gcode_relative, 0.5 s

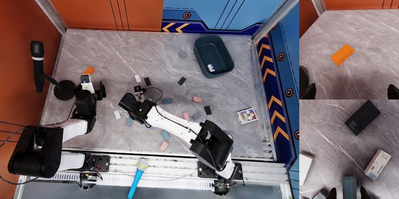R 266 70 34, 33 9 -94, 26 -97 0, 33. L 374 331 74, 89 24 -39, 21 -97 -12, 94. Camera 67 18 818, 31 2 -95, 5 -100 0

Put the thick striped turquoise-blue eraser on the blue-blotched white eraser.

T1 G91 G1 X0.3 Y0.2 Z-9.8 A0.0 B0.0 C0.0 S32.3
